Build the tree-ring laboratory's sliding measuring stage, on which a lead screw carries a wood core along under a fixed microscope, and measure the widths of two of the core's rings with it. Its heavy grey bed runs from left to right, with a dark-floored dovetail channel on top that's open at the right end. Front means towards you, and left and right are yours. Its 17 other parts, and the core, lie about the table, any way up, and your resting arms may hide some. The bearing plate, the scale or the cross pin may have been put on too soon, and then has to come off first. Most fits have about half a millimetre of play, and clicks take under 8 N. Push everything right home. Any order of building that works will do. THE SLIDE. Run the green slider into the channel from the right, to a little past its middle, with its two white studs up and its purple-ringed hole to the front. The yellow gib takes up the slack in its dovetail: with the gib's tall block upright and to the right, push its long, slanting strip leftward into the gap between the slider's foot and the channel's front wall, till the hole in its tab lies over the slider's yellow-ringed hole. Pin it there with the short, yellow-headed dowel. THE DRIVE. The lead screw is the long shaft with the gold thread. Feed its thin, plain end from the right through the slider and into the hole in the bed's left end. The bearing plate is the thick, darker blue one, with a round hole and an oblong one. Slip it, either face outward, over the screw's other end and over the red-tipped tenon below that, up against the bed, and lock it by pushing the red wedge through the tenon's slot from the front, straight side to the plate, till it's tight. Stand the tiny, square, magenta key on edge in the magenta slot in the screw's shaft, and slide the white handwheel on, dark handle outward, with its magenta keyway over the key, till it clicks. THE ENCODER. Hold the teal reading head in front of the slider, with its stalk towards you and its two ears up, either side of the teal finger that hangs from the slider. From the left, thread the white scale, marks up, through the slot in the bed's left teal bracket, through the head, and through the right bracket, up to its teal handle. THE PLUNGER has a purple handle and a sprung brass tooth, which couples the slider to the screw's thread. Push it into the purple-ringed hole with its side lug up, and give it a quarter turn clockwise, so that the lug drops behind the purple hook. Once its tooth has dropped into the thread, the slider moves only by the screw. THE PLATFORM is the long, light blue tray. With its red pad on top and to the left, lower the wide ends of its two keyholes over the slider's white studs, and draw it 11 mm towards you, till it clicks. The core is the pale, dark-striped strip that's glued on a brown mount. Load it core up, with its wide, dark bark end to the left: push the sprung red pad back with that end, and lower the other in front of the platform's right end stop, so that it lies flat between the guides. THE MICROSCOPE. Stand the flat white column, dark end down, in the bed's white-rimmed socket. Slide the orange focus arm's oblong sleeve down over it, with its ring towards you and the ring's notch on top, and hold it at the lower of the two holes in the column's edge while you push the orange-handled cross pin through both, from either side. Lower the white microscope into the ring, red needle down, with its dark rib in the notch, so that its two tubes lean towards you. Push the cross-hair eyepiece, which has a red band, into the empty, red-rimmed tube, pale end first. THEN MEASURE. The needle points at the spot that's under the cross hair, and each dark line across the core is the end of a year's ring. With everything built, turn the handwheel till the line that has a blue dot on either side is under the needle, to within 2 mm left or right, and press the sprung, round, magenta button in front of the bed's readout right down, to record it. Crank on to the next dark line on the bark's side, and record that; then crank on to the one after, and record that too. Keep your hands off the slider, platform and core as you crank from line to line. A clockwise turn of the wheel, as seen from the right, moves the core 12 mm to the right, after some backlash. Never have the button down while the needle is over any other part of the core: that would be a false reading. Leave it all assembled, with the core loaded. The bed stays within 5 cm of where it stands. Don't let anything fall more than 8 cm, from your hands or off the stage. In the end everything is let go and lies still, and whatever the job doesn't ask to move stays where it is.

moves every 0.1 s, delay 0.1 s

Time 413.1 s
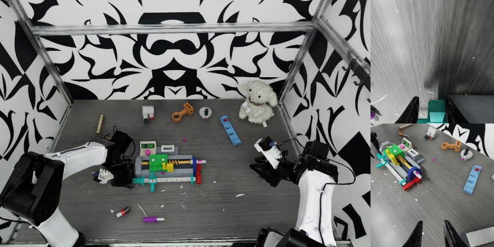C550 R559667345441559555568499574027 L448709347521598499496502600032

L498494506
L499494505
L500494505
L500494505
L500495505
L500496504
L500497504
L499498503
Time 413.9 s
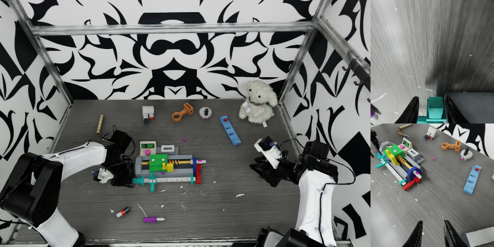C550 R559667345441559555568499574027 L448709347522598500496501600032

L499499502
hold
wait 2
L497494499
L493488499
L491481496501505500500
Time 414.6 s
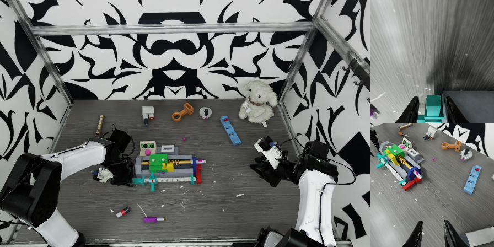C550 R559667345441559555568499574027 L448708348522598501495500600032

L490477493502508499500
L489475485503515498500
L488474479503520498500
L487473473504525497506
L487474468504528497506
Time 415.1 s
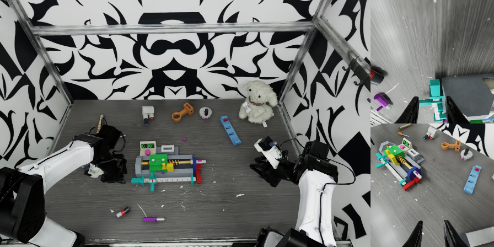C550 R559667345441559555568499574027 L443698346523597505502494600032

L488476464504530496500
L489479461504531496500
L491483457504531496500
L492485456504531497500
L496488458504531497500
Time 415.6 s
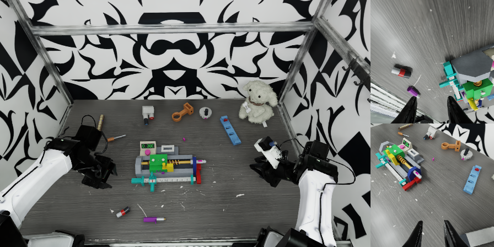C550 R559667345441559555568499574027 L437685337527596510532481593037

L498491462505531496500
L504498470505531496500
L508502477505531496500
L512505484506531496500
L513506488508531495500
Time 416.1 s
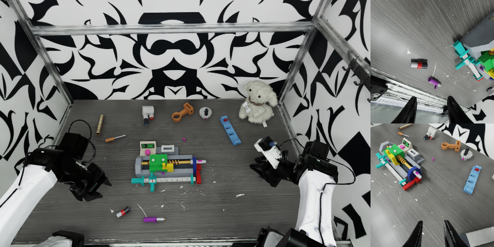C550 R559667345441559555568499574027 L434679325532594510559471575037

L514505489509531495500
L515504490510531494500
L516503492511531494500
L515504492511530494500
L516503493512530494500
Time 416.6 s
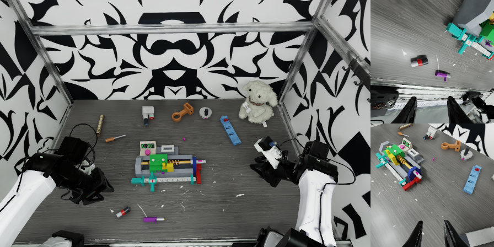C550 R559667345441559555568499574027 L437679321538592509579463549037

L516503494513530494500
L516502494514530494500
L516503494514530494500
L516502495515530494500
L516502495515530494500
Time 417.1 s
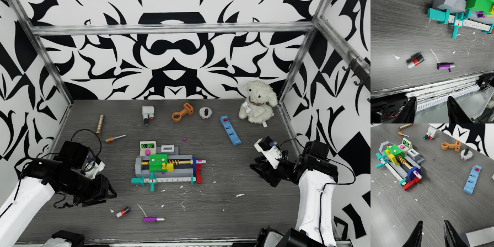C550 R559667345441559555568499574027 L439679318544589508588455513037

L516502496515529493500
L516502495515529493500
L516501495515529493500
L516501495516529493500
L516501495516529493500
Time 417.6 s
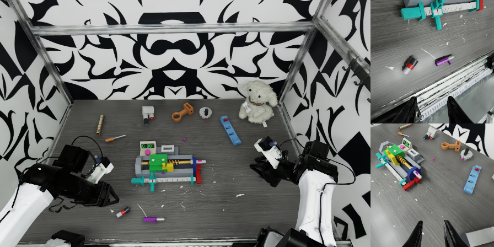C550 R559667345441559555568499574027 L442679316550586508585453478037

L516501495517529493500
L517504497517529493500
L519508499517529493500
L521516502518529493500
L523521505519528492500
